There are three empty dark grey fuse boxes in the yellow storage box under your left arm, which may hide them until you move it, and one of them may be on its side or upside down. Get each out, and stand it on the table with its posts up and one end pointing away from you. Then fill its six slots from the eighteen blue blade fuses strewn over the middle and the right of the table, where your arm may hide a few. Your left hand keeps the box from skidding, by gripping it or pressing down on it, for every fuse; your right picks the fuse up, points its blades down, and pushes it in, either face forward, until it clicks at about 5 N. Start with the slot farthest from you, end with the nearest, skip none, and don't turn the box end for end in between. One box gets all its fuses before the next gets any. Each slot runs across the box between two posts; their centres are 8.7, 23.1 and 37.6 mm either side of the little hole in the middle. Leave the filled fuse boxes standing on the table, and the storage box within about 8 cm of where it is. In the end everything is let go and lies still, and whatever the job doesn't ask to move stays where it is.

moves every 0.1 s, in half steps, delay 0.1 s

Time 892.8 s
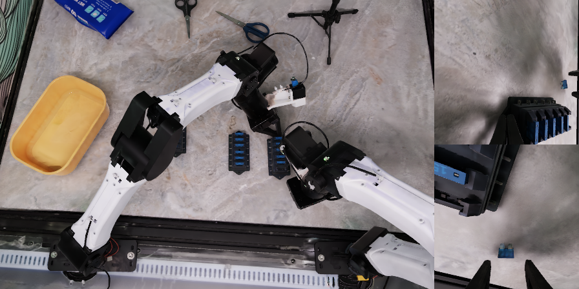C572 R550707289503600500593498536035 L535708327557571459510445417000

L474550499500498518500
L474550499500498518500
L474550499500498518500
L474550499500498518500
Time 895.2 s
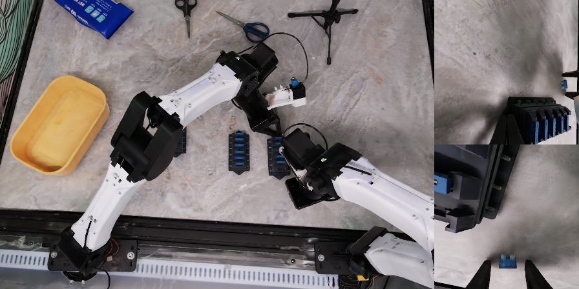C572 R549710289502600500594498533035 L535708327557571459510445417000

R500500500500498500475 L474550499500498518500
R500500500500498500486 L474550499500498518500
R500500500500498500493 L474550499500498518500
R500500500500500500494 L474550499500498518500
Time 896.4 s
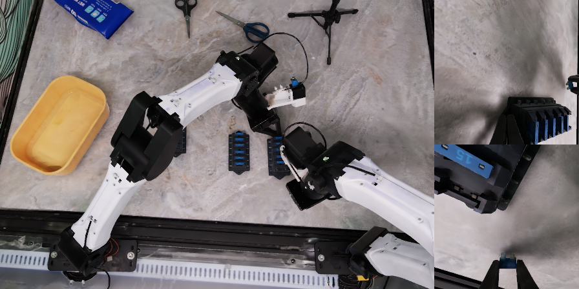C572 R549707288502600500588499548017 L535708327557571459510445417000

R514458499500440500504 L474550499500498518500
R516466496500438500500 L474550499500498518500
R518470496500438500500 L474550499500498518500
R518476498500436500490 L474550499500498518500
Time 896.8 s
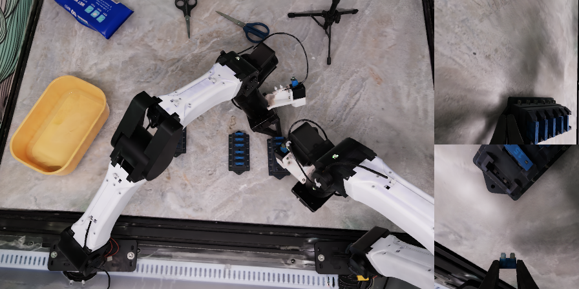C572 R551702288501600500571499570017 L535708327557571459510445417000

R516480498502436502490 L474550499500498518500
R516486500502436502504 L474550499500498518500
R516492500502436502500 L474550499500498518500
R516504498502436500490 L474550499500498518500
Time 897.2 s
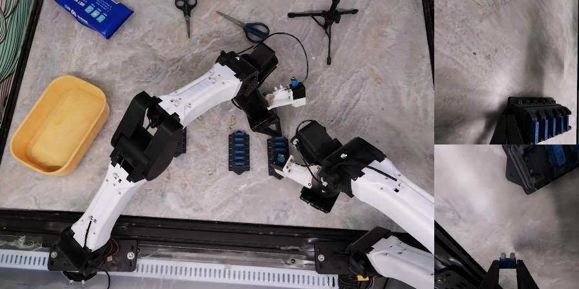C572 R553701289500600500549500587017 L535708327557571459510445417000

R518514494500436500490 L474550499500498518500
R516522496500436500504 L474550499500498518500
R512526501502436502500 L474550499500498518500
R506530503504440504490 L474550499500498518500
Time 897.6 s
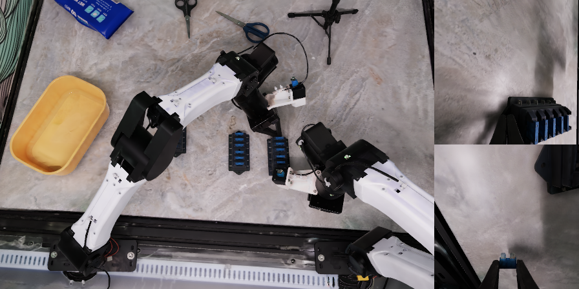C572 R556704287501600498522501598017 L535708327557571459510445417000

R503532506504444504490 L474550499500498518500
R501526508504458502504 L474550499500498518500
R499520508504470502500 L474550499500498518500
R499514508504482502490 L474550499500498518500
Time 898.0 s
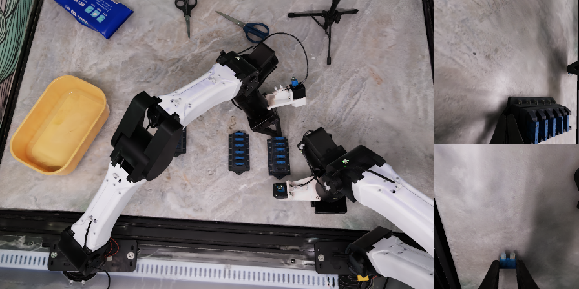C572 R557708287500600499499501600017 L535708327557571459510445417000

R500508504502488502490 L474550499500498518500
R500504504500492500504 L474550499500498518500
L474550499500498518500
R502502500500498500490 L474550499500498518500
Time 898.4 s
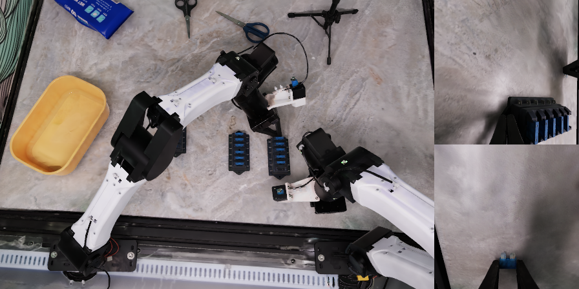C572 R556710288499600500493500600017 L535708327557571459510445417000

L474550499500498518500
R502500500500498500532 L474550499500498518500
R502500500500498500532 L474550499500498518500
R502500500500498500521 L474550499500498518500
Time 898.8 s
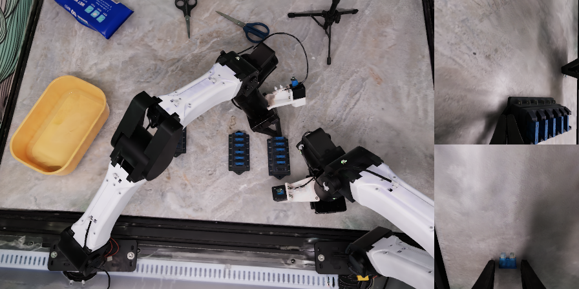C572 R556710288500600500493500600037 L535708327557571459510445417000

L474550499500498518500
L474550499500498518500
L474550499500498518500
R502490498 L474550499500498518500
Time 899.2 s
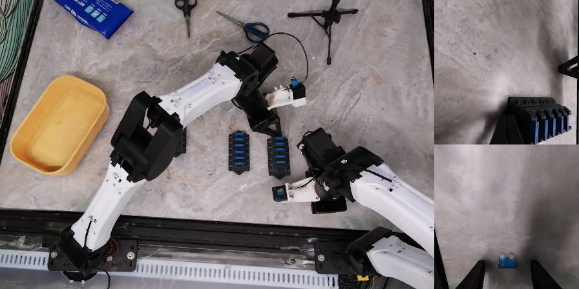C572 R557710288499600500492500600047 L535708327557571459510445417000

R502480498 L474550499500498518500
R502470498 L474550499500498518500
R500464500 L474550499500498518500
R498470504502524500500 L474550499500498518500
R498478502500546500500 L474550499500498518500
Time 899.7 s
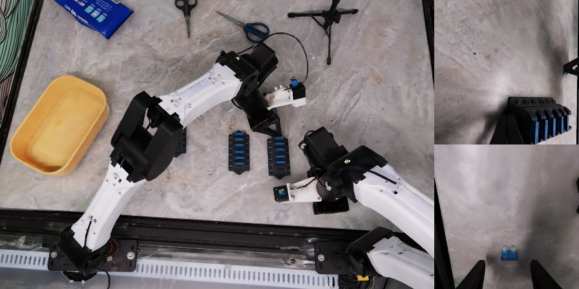C572 R557707288499600500492500600047 L535708327557571459510445417000

R500486500500590500500 L474550499500498518500
R498488502500624500500 L474550499500498518500
R497488506502648500500 L474550499500498518500
R497488506502658500500 L474550499500498518500
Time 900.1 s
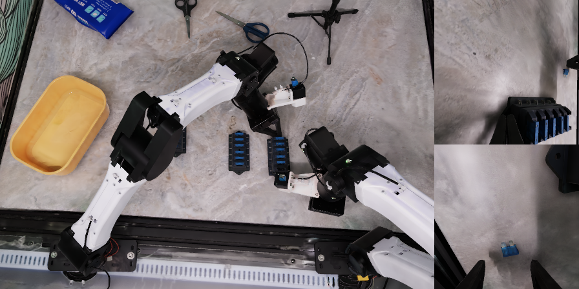C572 R557707287501600499530500595047 L535708327557571459510445417000

R497488508502664500500 L474550499500498518500
R495488509504668500500 L474550499500498518500
R495488509504670500500 L474550499500498518500
R495488509504670500500 L474550499500498518500
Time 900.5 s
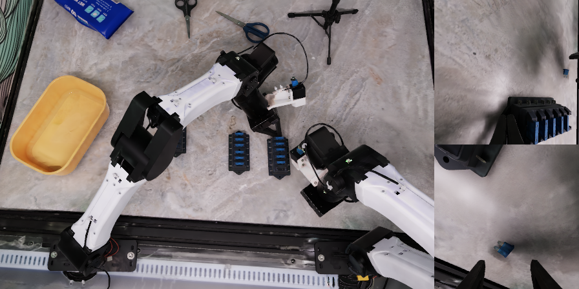C572 R558707286502600499587499549047 L535708327557571459510445417000

R495488509504670500500 L474550499500498518500
R493488509504670500500 L474550499500498518500
R493488509504672500500 L474550499500498518500
R493488511504672500500 L474550499500498518500
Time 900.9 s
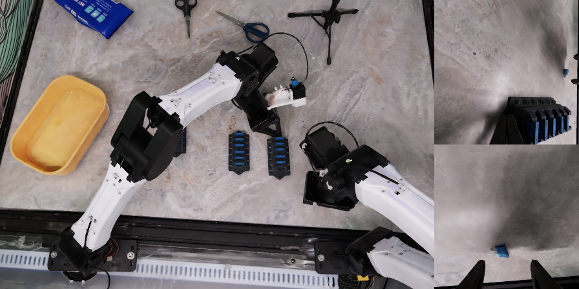C572 R557707286502600498596497472047 L535708327557571459510445417000

R493488511504648500500 L474550499500498518500
R495488509504624500500 L474550499500498518500
R495490509502586504500 L474550499500498518500
R497490508503558506500 L474550499500498518500
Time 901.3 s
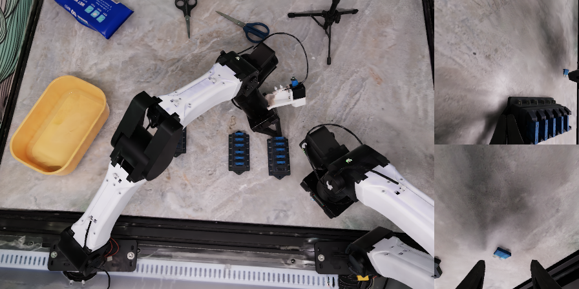C572 R557707286502600497557496418047 L535708327557571459510445417000

R499492510499546512500 L474550499500498518500
R503494508498542518500 L474550499500498518500
R503498506496542524493 L474550499500498518500
R502502502495542529493 L474550499500498518500
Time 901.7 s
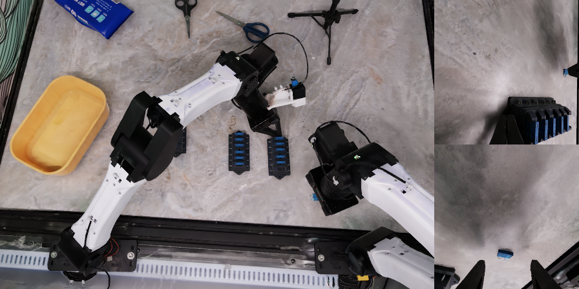C572 R557706287495600496535498406046 L535708327557571459510445417000

R500502502495540531492 L474550499500498518500
R498502504495538531500 L474550499500498518500
R494500505496528524500 L474550499500498518500
R490498503498520518500 L474550499500498518500
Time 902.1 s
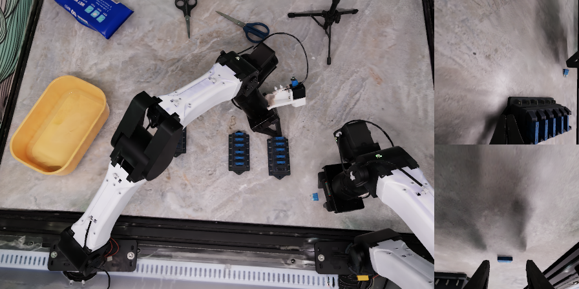C572 R559707287480598495515498401038 L535708327557571459510445417000

R490496503499510512500 L474550499500498518500
R492496503501506506500 L474550499500498518500
R496498504 L474550499500498518500
R496498504 L474550499500498518500
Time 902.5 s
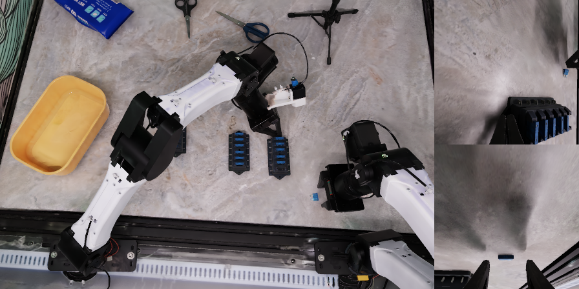C572 R558707287474597495510497401038 L535708327557571459510445417000

R498498502 L474550499500498518500
L474550499500498518500
L474550499500498518500
L474550499500498518500
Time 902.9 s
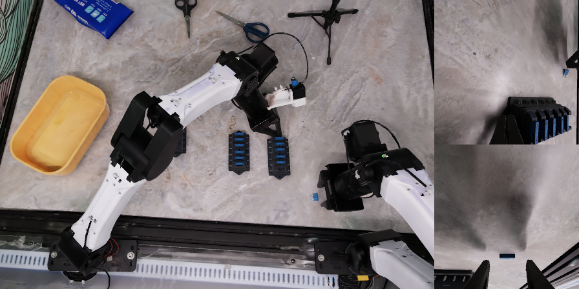C572 R558707287474596496509498400038 L535708327557571459510445417000

L474550499500498518500
L474550499500498518500
R500502500 L474550499500498518500
L474550499500498518500
R498506500 L474550499500498518500
R496510500 L474550499500498518500
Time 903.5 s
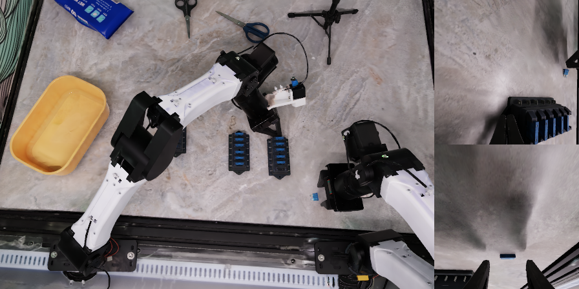C572 R558707287474596496508498400038 L535708327557571459510445417000

R496512500 L474550499500498518500
R496514500 L474550499500498518500
R496514500 L474550499500498518500
R498514500 L474550499500498518500
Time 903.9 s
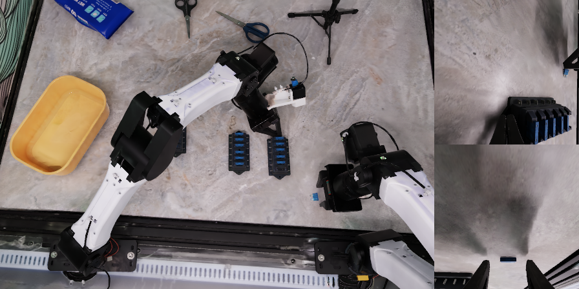C572 R558708287474596497508499400038 L535708327557571459510444417000

R498510500 L474550499500498518500
R498508500 L474550499500498518500
R498506500 L474550499500498518500
R500506498 L474550499500498518500
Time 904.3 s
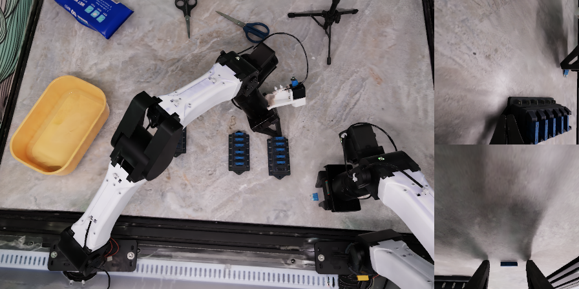C572 R558709288474596497507499400038 L535708327557571459510444417000

R500504498 L474550499500498518500
R500504496 L474550499500498518500
R500504498 L474550499500498518500
L474550499500498518500
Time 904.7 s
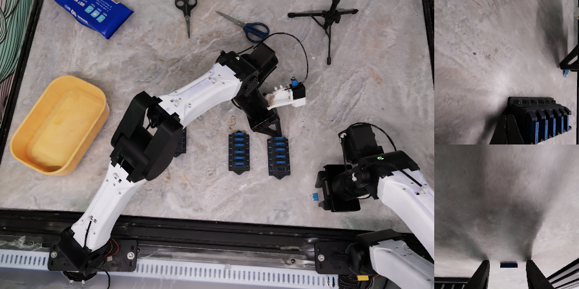C572 R558710288474596496508498400038 L535708327557571459510444417000

L474550499500498518500
L474550499500498518500
R500500500500500500470 L474550499500498518500
R500500500500500500470 L474550499500498518500
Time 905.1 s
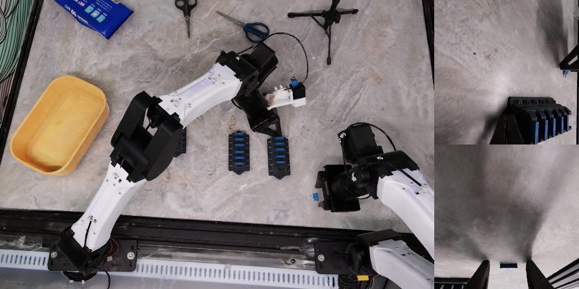C572 R558710288474596496508498400030 L535708327557571459510444417000

R500500498500500500486 L474550499500498518500
R500500498500500500491 L474550499500498518500
R500500498500500500491 L474550499500498518500
R500500498500500500491 L474550499500498518500
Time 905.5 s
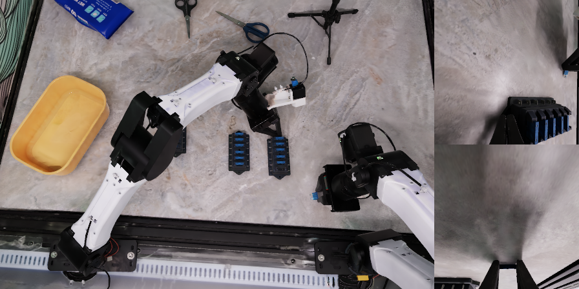C572 R557710288474596497508499400017 L535708327557571459510444417000

R500494498502496498490 L474550499500498518500
R500490498505494493490 L474550499500498518500
R500474500513486487490 L474550499500498518500
R502458502522480480490 L474550499500498518500
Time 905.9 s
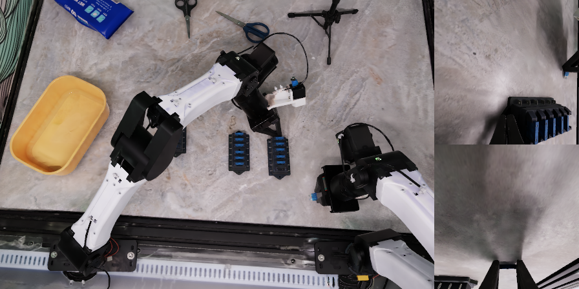C572 R557709287474597497511500401017 L535708327557571459510444417000

R503446508527476473490 L474550499500498518500
R503440514531476469490 L474550499500498518500
R504442516533476467490 L474550499500498518500
R504444516533478465490 L474550499500498518500
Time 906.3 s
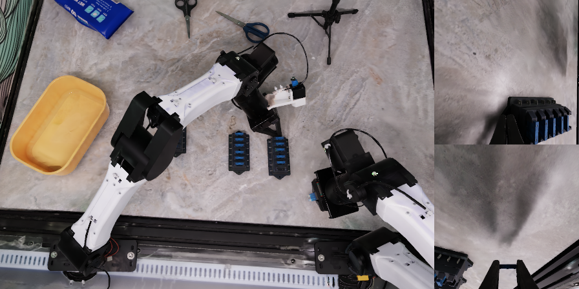C572 R554703287484599506528511405017 L535708327557571459510444417000

R504446518535478464490 L474550499500498518500
R502446522537480466490 L474550499500498518500
R499446526539480466490 L474550499500498518500
R497446528541480468490 L474550499500498518500
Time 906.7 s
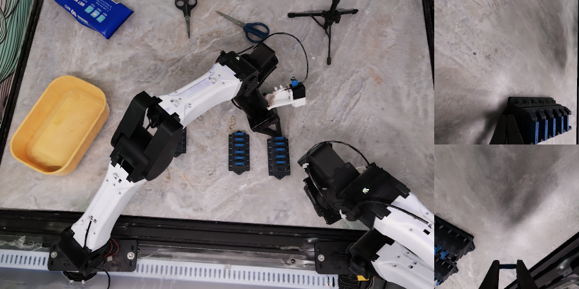C572 R552697286497598519547518414017 L535708327557571459510444417000

R493446531543480468490 L474550499500498518500
R491450533543480468490 L474550499500498518500
R489452535543478468490 L474550499500498518500
R488452537543478470490 L474550499500498518500
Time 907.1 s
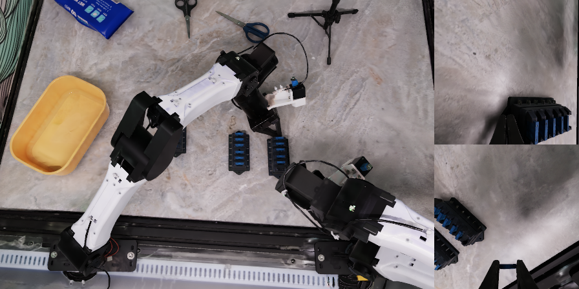C572 R549692287506593536564523427017 L535708327557571459510444417000

R486452538545478469490 L474550499500498518500
R481452536545476471490 L474550499500498518500
R479454536545476471490 L474550499500498518500
R478454538545474471490 L474550499500498518500
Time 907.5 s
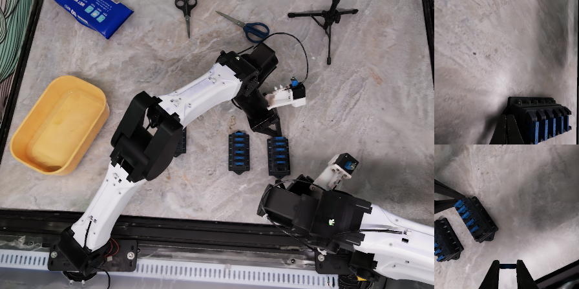C572 R545689289513585552579523443017 L535708327557571459510444417000

R476456539547472471490 L474550499500498518500
R474458539547470471490 L474550499500498518500
R472460539548468473490 L474550499500498518500
R474466539545468471490 L474550499500498518500
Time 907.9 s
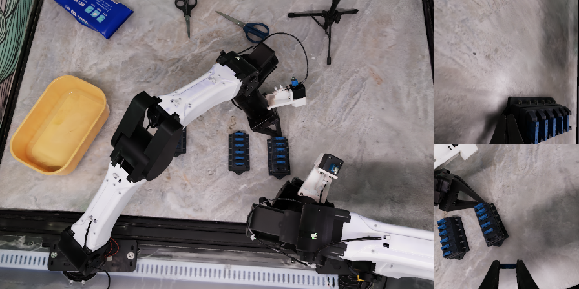C572 R542686292514572568589520460017 L535708327557571459510444417000

R475472537545468469490 L474550499500498518500
R475474537545466467490 L474550499500498518500
R475476535545466467490 L474550499500498518500
R475476535545466469490 L474550499500498518500
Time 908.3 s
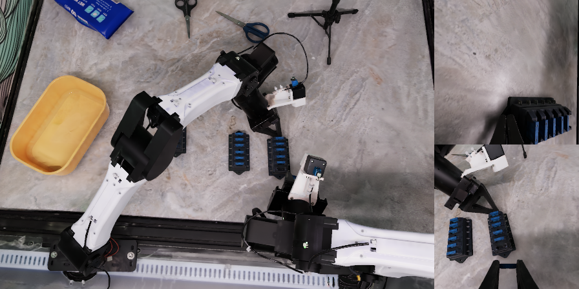C572 R539686296511558581597512479017 L535708327557571459510444417000

R475482535542470474490 L474550499500498518500
R477486534536476480490 L474550499500498518500
R479492532529484489490 L474550499500498518500
R479494532522492498490 L474550499500498518500
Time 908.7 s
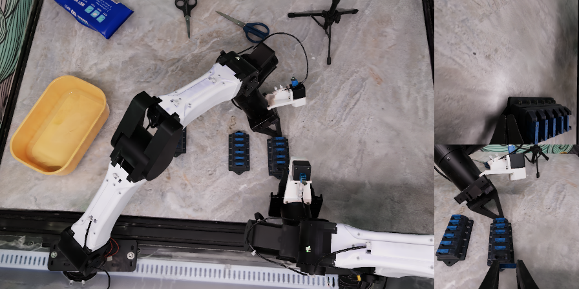C572 R538689299504546589600497496017 L535708327557571459510444417000

R483490528518498502490 L474550499500498518500
R486492525515500505490 L474550499500498518500
R490494521513502505490 L474550499500498518500
R496498520512502503490 L474550499500498518500
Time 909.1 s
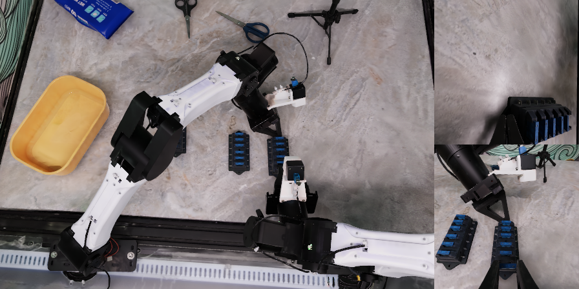C572 R536691301501542591600497500017 L535708327557571459510444417000

R496498519510504503490 L474550499500498518500
R496498517510504503490 L474550499500498518500
R496494517510504503490 L474550499500498518500
R497494514510504503490 L474550499500498518500
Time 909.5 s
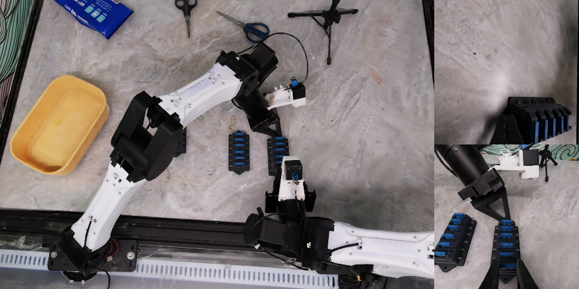C572 R536694302500541591600496501017 L535708327557571459510444417000

R499494514508504503490 L474550499500498518500
R499490512508504503490 L474550499500498518500
R499488512508506503490 L474550499500498518500
R499488512508506503490 L474550499500498518500
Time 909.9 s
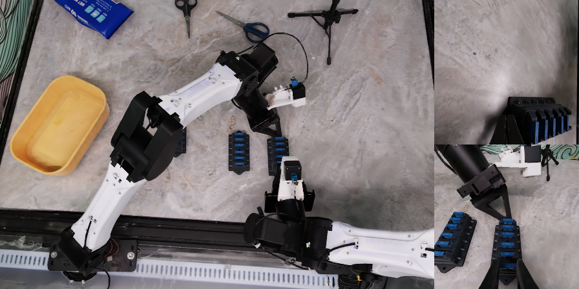C572 R535695302500541591600497501017 L535708327557571459510444417000

R501488512508506503490 L474550499500498518500
R499484510508506503490 L474550499500498518500
R501484510508506503490 L474550499500498518500
R501486510508504503490 L474550499500498518500
